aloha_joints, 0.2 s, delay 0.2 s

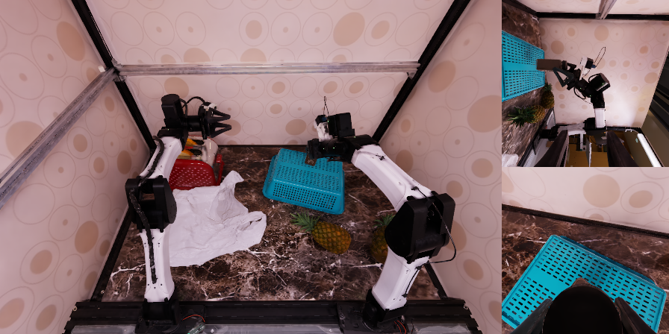R joints 17 111 103 -37 1 0, 523 -191 217, 68 14 -72, 21 -98 0, 56. L joints 1 134 126 5 88 -88, 537 144 334, 5 -100 0, 2 0 100, 36. Camera -53 64 796, 64 0 -77, -1 -100 0
[0.018, 2.341, 2.206, 0.080, 1.537, -1.529, 0.40, 0.298, 1.932, 1.791, -0.652, 0.011, -0.001, 0.63]

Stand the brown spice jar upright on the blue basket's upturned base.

[0.015, 2.340, 2.201, 0.080, 1.532, -1.527, 0.41, 0.298, 1.933, 1.663, -0.537, 0.013, 0.002, 0.57]
